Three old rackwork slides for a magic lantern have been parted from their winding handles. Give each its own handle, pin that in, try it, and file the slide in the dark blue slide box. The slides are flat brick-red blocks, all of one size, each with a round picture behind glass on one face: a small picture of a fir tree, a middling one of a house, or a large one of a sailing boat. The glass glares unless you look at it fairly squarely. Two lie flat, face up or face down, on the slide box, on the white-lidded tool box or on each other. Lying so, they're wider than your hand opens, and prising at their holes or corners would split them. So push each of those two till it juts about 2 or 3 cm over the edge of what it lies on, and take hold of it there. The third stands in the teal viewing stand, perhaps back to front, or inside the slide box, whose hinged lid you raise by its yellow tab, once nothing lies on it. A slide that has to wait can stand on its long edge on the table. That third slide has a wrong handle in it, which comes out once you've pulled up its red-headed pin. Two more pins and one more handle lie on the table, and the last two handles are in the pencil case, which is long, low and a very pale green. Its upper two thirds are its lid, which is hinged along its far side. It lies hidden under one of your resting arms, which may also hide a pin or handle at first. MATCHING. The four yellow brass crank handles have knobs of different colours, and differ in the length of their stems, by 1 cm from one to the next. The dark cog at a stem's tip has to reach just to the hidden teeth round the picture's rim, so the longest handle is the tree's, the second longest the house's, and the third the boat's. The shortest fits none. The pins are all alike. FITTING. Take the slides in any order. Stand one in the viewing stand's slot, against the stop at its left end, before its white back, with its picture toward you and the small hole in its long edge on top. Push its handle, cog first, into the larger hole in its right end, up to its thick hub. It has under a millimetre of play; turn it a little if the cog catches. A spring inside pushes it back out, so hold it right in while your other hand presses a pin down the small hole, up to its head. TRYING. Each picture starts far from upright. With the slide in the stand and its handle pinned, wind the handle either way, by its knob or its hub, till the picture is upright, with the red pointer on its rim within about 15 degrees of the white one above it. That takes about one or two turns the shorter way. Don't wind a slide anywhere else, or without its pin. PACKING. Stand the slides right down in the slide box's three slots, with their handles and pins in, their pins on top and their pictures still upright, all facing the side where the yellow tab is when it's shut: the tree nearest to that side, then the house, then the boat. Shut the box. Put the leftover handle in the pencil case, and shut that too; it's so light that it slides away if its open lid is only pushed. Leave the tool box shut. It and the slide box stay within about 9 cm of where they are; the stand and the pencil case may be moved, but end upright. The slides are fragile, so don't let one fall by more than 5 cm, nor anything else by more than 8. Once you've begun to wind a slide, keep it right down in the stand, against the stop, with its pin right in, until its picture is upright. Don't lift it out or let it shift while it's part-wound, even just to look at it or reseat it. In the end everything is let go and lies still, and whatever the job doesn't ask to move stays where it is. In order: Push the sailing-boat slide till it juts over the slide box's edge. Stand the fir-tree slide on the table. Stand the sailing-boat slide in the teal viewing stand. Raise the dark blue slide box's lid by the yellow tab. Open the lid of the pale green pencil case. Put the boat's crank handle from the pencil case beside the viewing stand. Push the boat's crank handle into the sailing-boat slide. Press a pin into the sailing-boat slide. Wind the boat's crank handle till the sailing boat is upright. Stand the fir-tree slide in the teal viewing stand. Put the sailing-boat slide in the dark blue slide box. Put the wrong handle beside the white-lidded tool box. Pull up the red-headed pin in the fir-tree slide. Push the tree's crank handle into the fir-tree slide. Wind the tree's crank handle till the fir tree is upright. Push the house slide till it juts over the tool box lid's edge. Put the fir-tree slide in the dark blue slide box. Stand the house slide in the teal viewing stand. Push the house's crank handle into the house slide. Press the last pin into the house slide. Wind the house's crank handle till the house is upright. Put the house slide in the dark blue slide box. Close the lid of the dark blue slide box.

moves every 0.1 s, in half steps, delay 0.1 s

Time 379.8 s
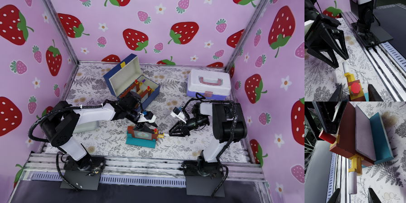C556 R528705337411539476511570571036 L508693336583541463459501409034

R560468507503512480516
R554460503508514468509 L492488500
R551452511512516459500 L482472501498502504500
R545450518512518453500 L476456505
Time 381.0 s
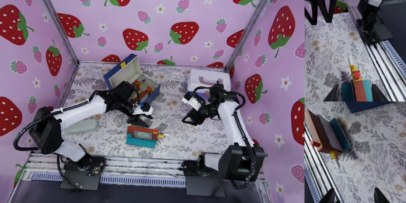C556 R545683348439578514559533574053 L501679340579554472468499405043

R524458569541542480500 L454516496509474552500
R522458575545544486500 L452532496513474549500
R520460577548546492500 L452542500514474547500
R518464577548546498500 L458552502516478539500
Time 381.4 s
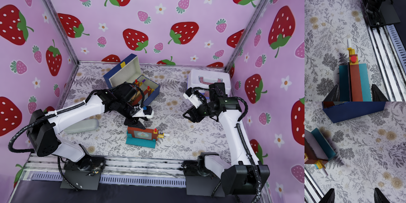C556 R546678353451579536573515566053 L496683339566573482477497403043

R518462579548544502500 L464562504514482533500
R518460573542536504500 L470554504511486523500
R518454575542536506500 L484526507509488514500
R518450575542534508500 L495504510508492504500
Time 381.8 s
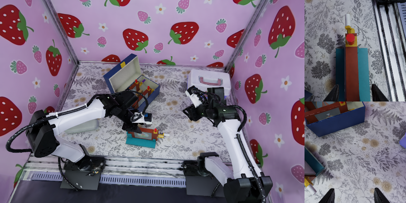C556 R548677359459573554583507555053 L490692338554584489483498402043

R516452569542530508500 L501492510508494500500
R515448563538526508500 L502492506506494498500
R513446557534520506500 L502492504504496498500
R513444551532518504500 L502492504504496498500
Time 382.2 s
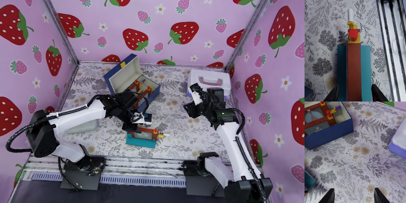C556 R550675364464567565589504545053 L490693339553585491484499401043

R512448547530516504500 L500492502
R512450545528514505500 L500494500
R510450546528514505500
R512452543526514503500
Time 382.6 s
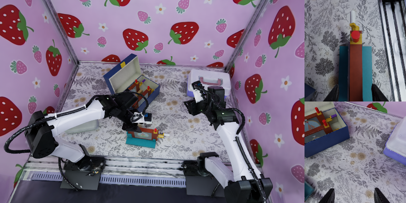C556 R550673367466563569591504541053 L490692339554584493486501401043

R510458540524512503500
R510460536522510501500
R508460532522508501500
R508462530522508501500
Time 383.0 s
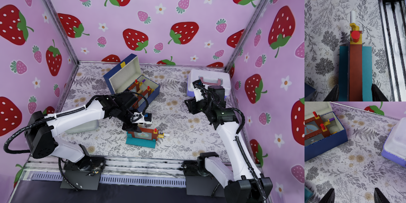C556 R551672369467562571592504539053 L490692339554584493486501401043

R508462530522508501500
R508460530522506501500
R505464526520506501500
R503470522518504501500
